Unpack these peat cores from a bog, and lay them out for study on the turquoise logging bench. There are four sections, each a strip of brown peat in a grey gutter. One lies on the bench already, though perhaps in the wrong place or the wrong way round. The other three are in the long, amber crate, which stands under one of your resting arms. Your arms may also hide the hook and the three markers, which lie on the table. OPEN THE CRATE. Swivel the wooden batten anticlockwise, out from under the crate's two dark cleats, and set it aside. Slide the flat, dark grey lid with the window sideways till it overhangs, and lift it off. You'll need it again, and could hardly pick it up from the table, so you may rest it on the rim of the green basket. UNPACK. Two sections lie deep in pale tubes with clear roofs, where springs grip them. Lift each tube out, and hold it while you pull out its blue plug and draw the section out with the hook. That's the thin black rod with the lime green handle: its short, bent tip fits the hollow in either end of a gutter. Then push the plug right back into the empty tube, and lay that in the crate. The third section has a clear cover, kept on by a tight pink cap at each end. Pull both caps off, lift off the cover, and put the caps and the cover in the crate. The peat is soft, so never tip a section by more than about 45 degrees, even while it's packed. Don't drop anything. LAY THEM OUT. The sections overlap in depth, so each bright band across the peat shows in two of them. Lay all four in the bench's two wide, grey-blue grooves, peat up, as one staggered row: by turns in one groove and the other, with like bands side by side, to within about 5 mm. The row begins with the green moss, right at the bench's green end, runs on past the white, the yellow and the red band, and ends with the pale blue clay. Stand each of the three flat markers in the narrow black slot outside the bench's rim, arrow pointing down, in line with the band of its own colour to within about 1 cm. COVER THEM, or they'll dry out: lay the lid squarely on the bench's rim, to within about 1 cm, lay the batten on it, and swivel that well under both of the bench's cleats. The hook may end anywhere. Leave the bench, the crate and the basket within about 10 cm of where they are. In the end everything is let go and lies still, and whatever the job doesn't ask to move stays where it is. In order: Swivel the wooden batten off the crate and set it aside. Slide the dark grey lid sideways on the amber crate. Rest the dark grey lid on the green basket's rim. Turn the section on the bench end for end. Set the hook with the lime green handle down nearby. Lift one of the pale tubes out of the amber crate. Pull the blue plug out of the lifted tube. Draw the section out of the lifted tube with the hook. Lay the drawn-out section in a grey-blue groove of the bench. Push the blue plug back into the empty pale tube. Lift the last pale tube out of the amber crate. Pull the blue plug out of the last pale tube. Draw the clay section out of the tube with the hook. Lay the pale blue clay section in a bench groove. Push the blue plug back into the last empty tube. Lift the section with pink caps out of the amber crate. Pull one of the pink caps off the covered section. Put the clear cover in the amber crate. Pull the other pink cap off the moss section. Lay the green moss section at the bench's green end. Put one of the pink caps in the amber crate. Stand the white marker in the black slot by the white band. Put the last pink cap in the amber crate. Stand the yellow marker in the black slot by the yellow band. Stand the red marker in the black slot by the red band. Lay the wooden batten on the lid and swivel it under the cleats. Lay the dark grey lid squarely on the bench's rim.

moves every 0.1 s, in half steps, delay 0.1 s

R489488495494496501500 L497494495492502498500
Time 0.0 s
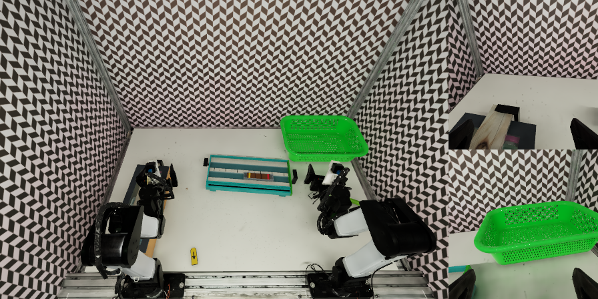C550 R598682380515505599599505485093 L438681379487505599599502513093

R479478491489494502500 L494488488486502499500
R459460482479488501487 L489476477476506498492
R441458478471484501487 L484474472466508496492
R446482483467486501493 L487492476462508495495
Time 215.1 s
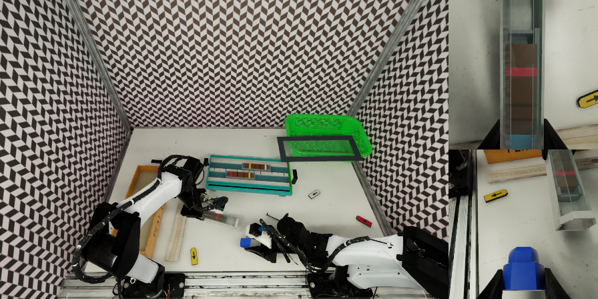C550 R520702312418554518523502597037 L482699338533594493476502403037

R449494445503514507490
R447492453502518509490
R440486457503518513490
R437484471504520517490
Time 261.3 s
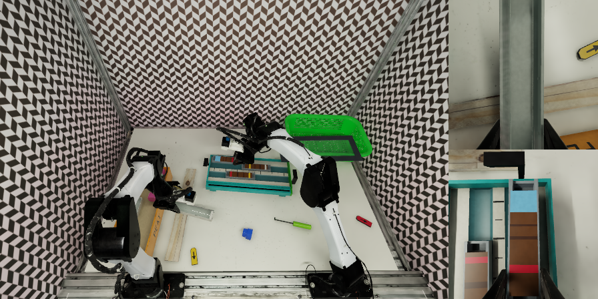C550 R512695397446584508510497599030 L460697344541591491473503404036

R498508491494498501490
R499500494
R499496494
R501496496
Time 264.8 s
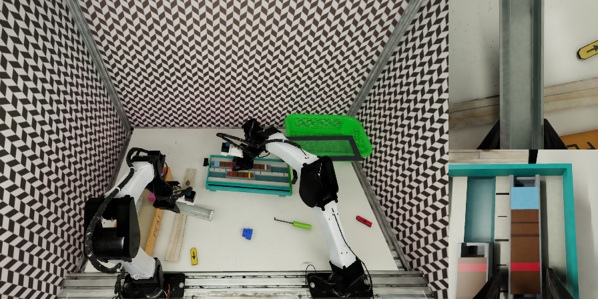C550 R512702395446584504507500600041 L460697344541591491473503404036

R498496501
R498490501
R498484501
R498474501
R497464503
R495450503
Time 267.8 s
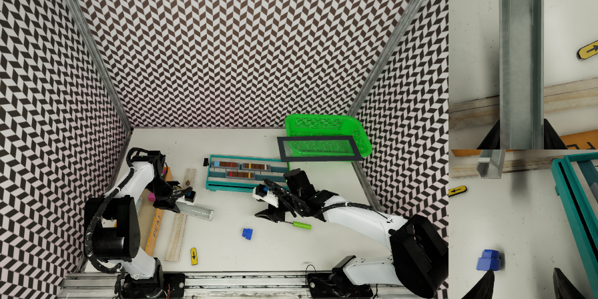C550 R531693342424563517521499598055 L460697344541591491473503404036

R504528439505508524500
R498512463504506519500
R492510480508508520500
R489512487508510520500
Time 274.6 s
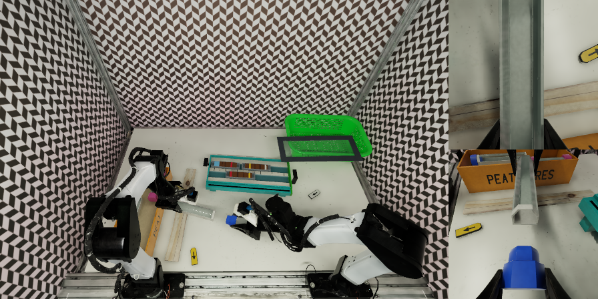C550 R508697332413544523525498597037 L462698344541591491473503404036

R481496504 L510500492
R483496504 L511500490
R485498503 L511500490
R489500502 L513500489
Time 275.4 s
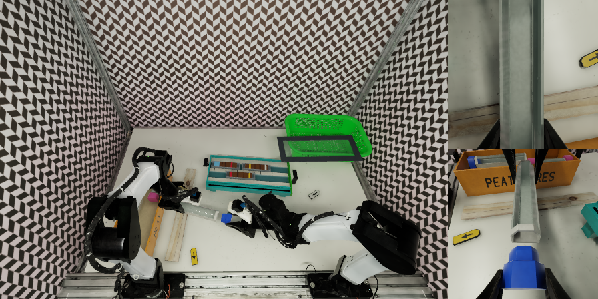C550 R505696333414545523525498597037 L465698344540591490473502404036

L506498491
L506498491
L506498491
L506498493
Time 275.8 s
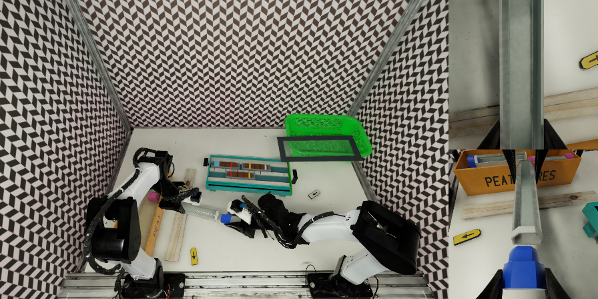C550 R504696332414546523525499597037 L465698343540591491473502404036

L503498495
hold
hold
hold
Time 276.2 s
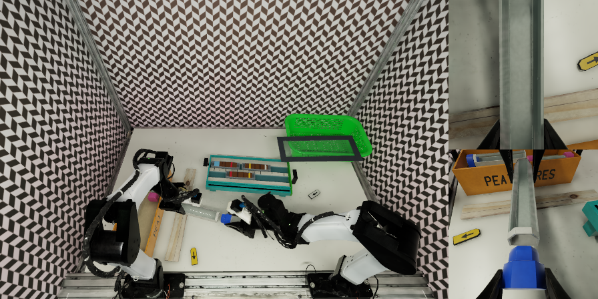C550 R505696332414546523526499597037 L465698343540591491473502404036

hold
L506500499
L511500498
L513500497
L513500497
L511500498
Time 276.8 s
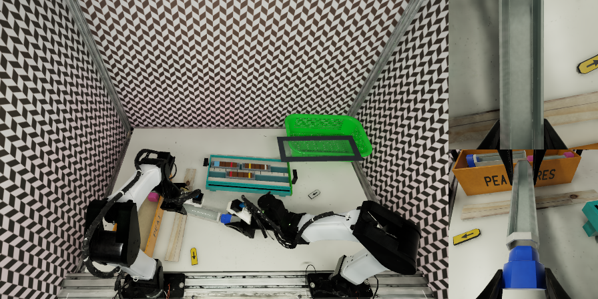C550 R505696332414546523526499597037 L467698342541591491473502404036

L511500498
L513500499
L513500499
L515500497
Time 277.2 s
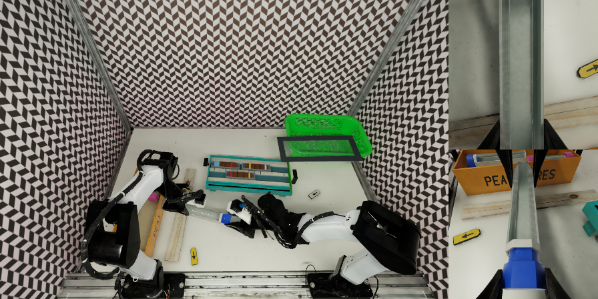C550 R505696332414546523526499597037 L469698342541591491473503404036

L515502495
R493486503503500507490 L522498493497500495490
R486472505507498512490 L529494490496500489490
R480462506509498514490 L533490489495502485490
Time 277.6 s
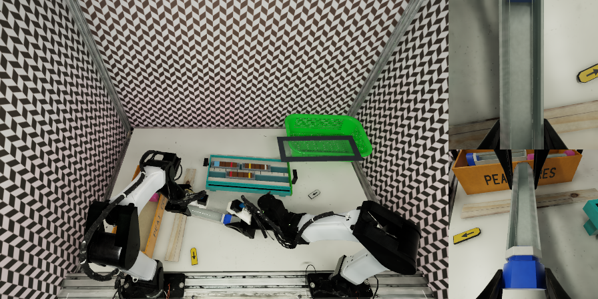C550 R505697332415547523526499597037 L471698341540591491473502404036

R478454507510496517490 L534488487494502482490
R476450507512496519490 L534486485494502482490
R476450507512496519490 L534486485494502482490
R473444508513496522490 L539484484492502480490
R471438510515496524490 L543484483491504477490
R467432509515496524490 L545482482491504475490
R465428510516496526490 L550480481490504473490
R465426510518496527490 L552478479490504471490
R465426510516496526490 L550480479490504471490
R465426510516496526490 L550478479490504471490
R465426510516496526490 L550478479490504471490
R465426510516496526490 L550480479490504471490
R465426510516496526490 L550478479490504471490
R465426510516496526490 L550478479490504471490
R465426510516496526490 L550478479490504471490
R465426510516496526490 L550480479490504473490
R471438508513496524490 L543482483491504477490
R478452507512496519490 L534486487492502482490
R489474504506498510490 L515494495496500491490
R500498500500500502490 L499500504500500502490
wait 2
R498496501501500502520
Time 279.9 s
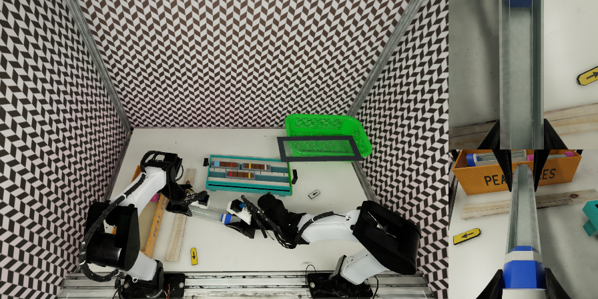C550 R505696332414546523526499597037 L472698341541591491473502404036

R498496501501500502520
R500496502501500502514
R500500500 L499500504
L497500503
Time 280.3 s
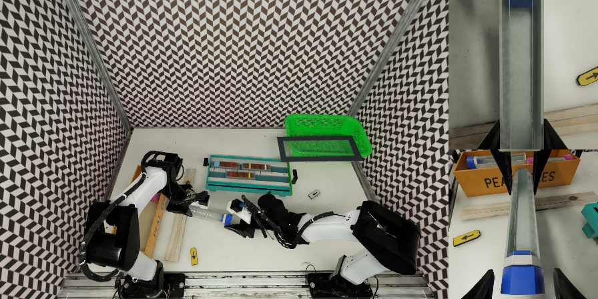C550 R504695333414545524526499597056 L472698341541591491473502404036

R502504499 L497500503
R515502495 L497500503
R527500492
R546496486
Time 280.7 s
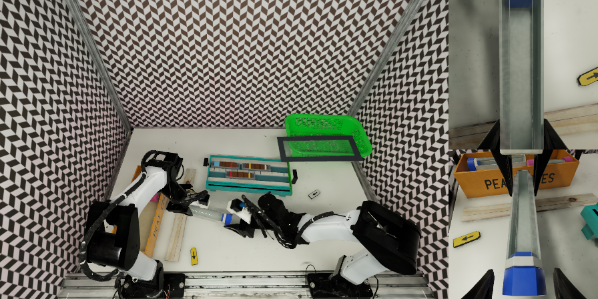C550 R504695332413544524526498597056 L472698341541591491473503404036

R560498481
R550508487497500495500 L495494497500492500490
R533518491496498493500 L489488495500484500490
R518526492494498490500 L478476489500470500490
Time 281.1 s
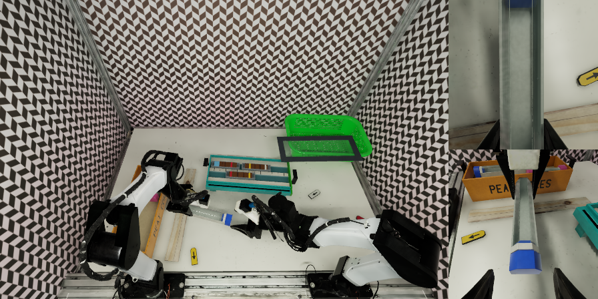C550 R510690331412541524526498597056 L472698341541591491474502403036

R516528492494498488500 L469466483502458499490
R516526493496498489500 L461466474502450499490
R514524495498500491500 L458474468498446500490
R511518496499500494500 L459482466494446499490
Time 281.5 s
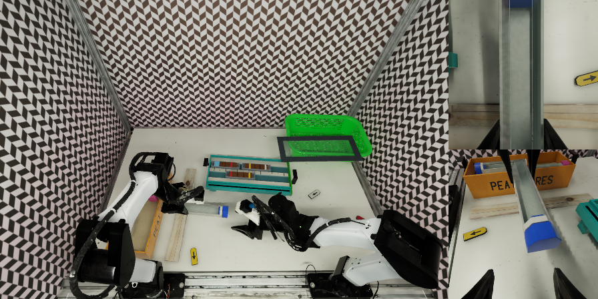C550 R510692330413543523525499597056 L467692340542591502493505400036

R509514498 L458486468494446499490
R506506499 L456488469494446499490
L454490469496444499490
L452494468496444499490
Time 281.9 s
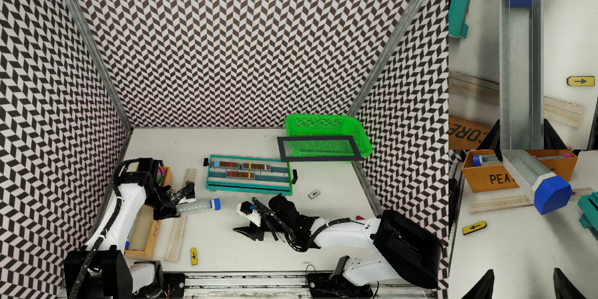C550 R512694330414545523525499597056 L460688336541590512521504402036

L452498468498446500490
L452500470498446501490
L451502472498448501490
L451504472498446501490
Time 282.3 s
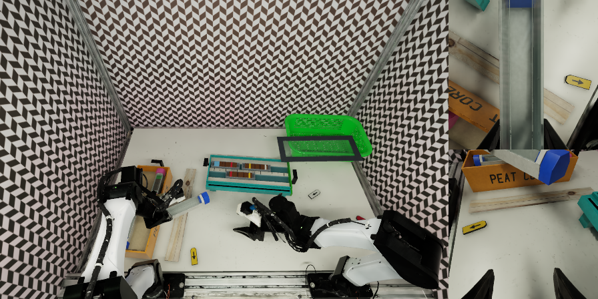C550 R512694330414545523525499597056 L453686331537590523547503412036

L449508472498446501490
L449510474498448501490
L449510474498448501490
L449512474500448502490
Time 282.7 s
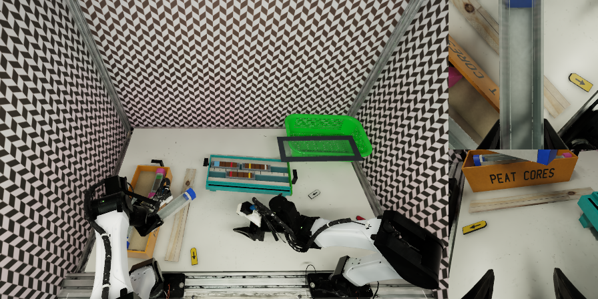C550 R512694329414545523525499597056 L445685327530590531570501429036

L451514474500448502490
L451518474500450502490
L450520476500450502490
L448524476499450504490
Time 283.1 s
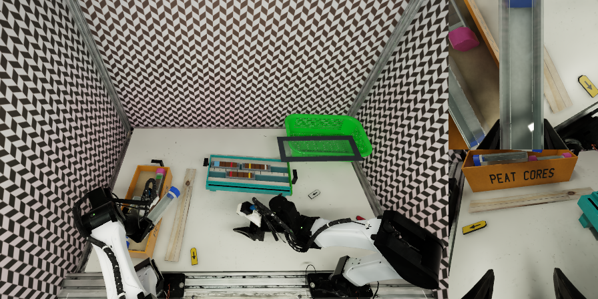C550 R512694330414545523525499597056 L437686322520590538587501451036

L450526478499450504490
L464522486501466504490
L467524490501468504490
L466526494503470507490
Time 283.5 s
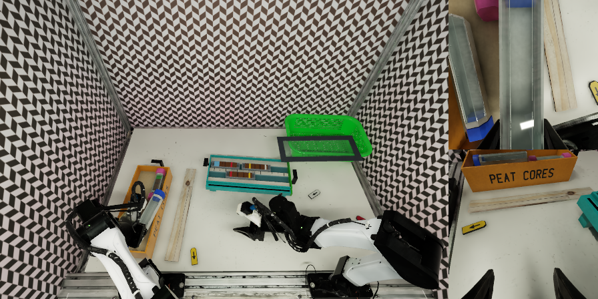C550 R512694330414545523525499597056 L432688318513591540596499473036

L464526494503468507490
L469520499504478509490
L473518502504486509490
L478520505504490509490
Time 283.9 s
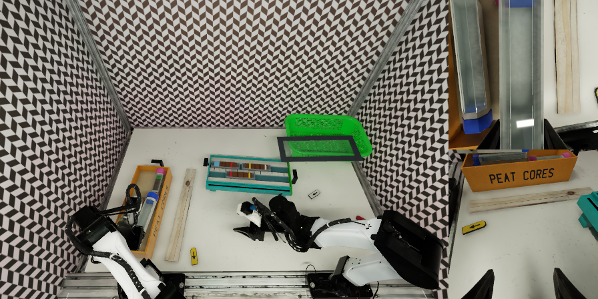C550 R512694330414545523525499597056 L430691317508591540599498485036

L478524505504492509490
L480526506504492509490
L478524505504492509490
L478522505504492511490
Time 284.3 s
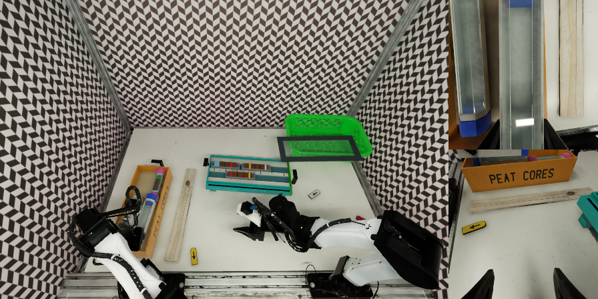C550 R512694330414545523525499597056 L429694316507591540599497488036

L478516505504494511490
L480510506506496512490
L480506506506496512490
L482506506504496509490
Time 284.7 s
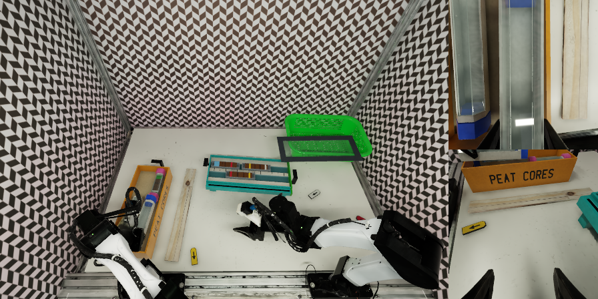C550 R512694330414545523525499597056 L429695316506591540599498490036

L484508507504498509490
L484508507504498509490
L486506505502498509490
L489502504503498507490
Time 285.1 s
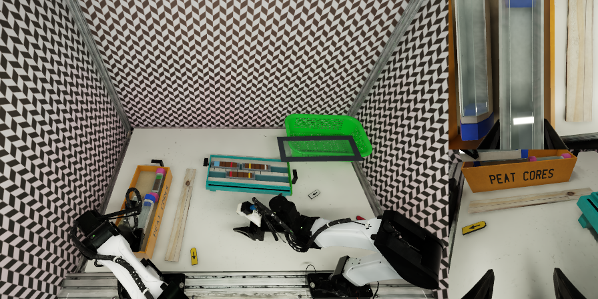C550 R512694330414545523525499597056 L428696317504591542600500490036

L491500502
hold
hold
hold
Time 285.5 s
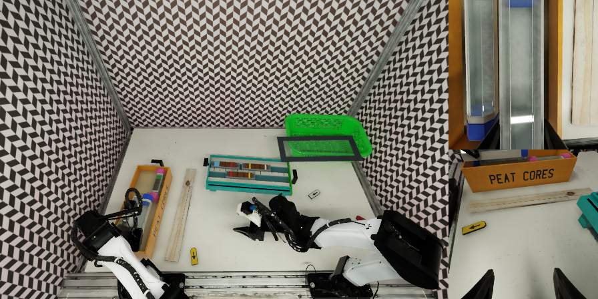C550 R512694330414545523525499597056 L426696317501590543600503491036

hold
L502512499500500498490
L502524499501500496490
L502536500
L501534504
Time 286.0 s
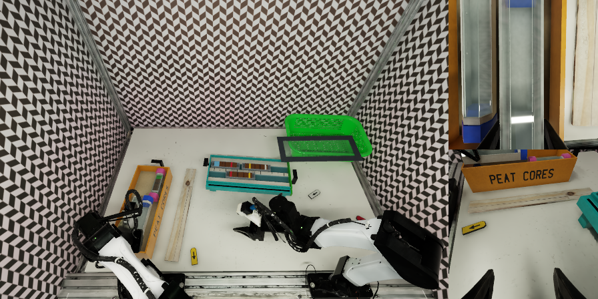C550 R512694330414545523525499597056 L426699316501591542600502492036

L501530504
L501524506
L499516506
L499514506
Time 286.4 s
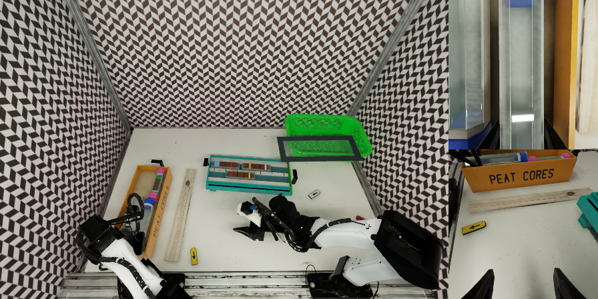C550 R512694330414545523525499597056 L427704316502591542600501493036

L499512506
L501516504
L501516504
L501514502
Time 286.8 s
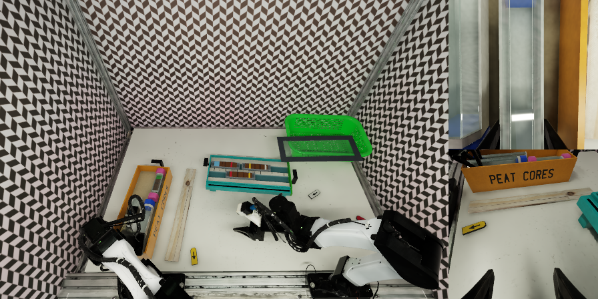C550 R512694330414545523525499597056 L426706317501590543600503492036

L504512501
L507510497
L509510496497502495490
L510508494497502495490
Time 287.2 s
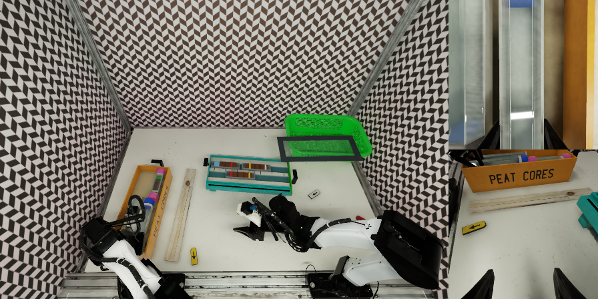C550 R512694330414545523525499597056 L425707318500589545600504492036

L510508494497502495490
L510508494497502495490
L510508494497500495490
L510508494497500495490
L510508494495500495490
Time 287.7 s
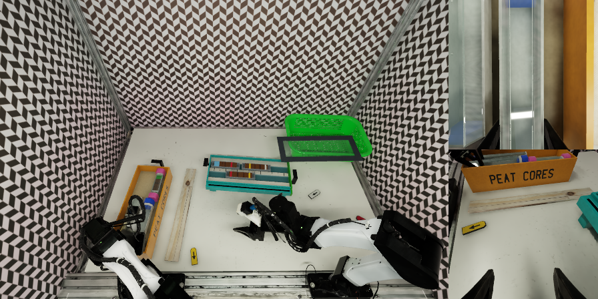C550 R512694330414545523525499597056 L425707318500589545600504491036

L508506494495500495490
L508506494495498495514
L506506493497498495508
L506504493497498497505
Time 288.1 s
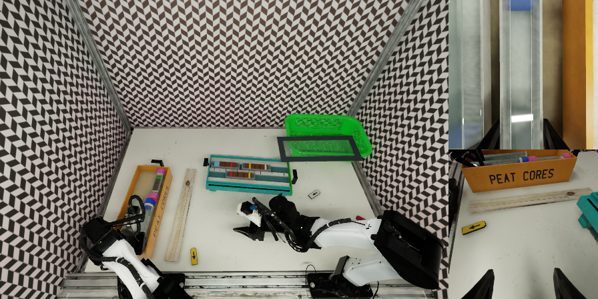C550 R512694330414545523525499597056 L426707318501589545600503491042

L504504493
L504504491
L504504491
L504504493
L504496493
L504488493
L504474493
L504460493
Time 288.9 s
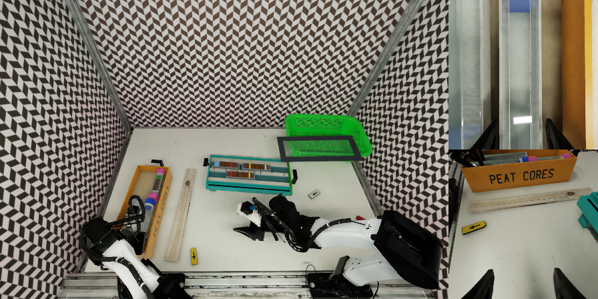C550 R512694330414545523525499597056 L426707318502589545600503491044

L501440496
L495422503
L491422521505500505500
L489430537506500508500
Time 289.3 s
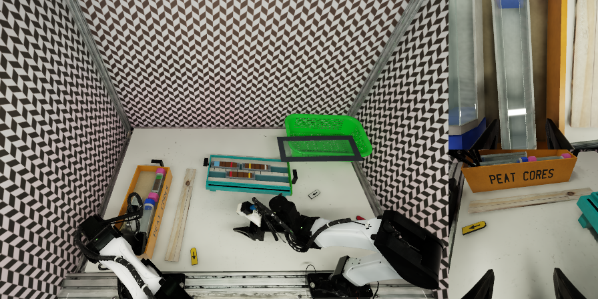C550 R512694330414545523525499597056 L428701316505591540600498492044

L494436562506500508500
L491432584506498508500
L484430603510494509500
L477434614514488511500
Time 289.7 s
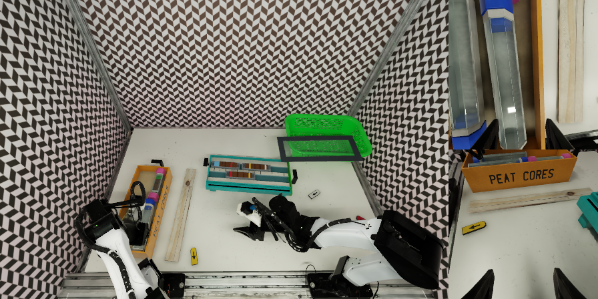C550 R512694330414545523525499597056 L431695321509593536599496487044

L477440618516486512500
L475448597518488512500
L476450603520488511500
L480450610520492511500
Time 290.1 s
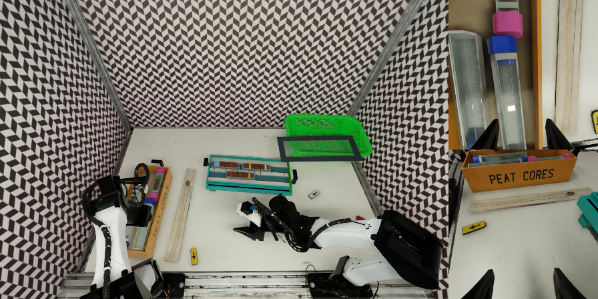C550 R512694330414545523525499597056 L431692332508595532599496489044

L486450628520496511500
L485452609522496509500
L487456610524494510500
L490460615522494509500
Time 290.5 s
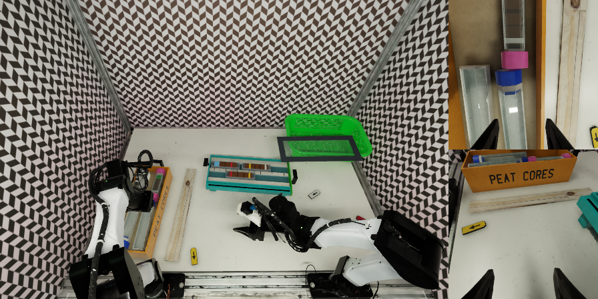C550 R512694330414545523525499597056 L431690343506595530599497490044

L494464632521498507500
L490464613523496507500
L491472609523496507500
L494476603523498507500
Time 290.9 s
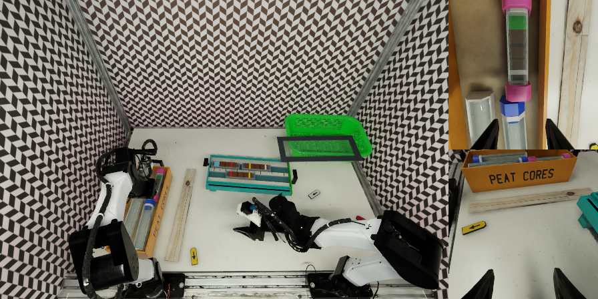C550 R512694330414545523525499597056 L431691355505596529600498491044

L495480610521500505500
L494480603523498505500
L495476593523498505500
L495478581523500505500
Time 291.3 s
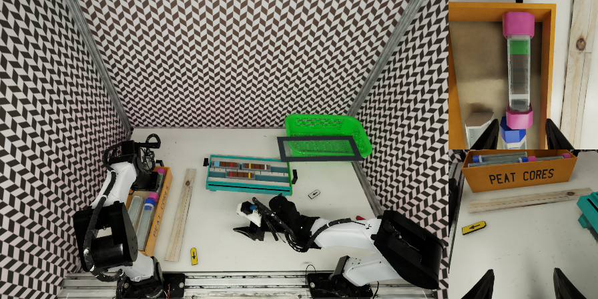C550 R512694330414545523525499597056 L432694363504596528600498491044

L494480570523500505500
L493482564523500505500
L494482560521500505500
L497486557519500505500
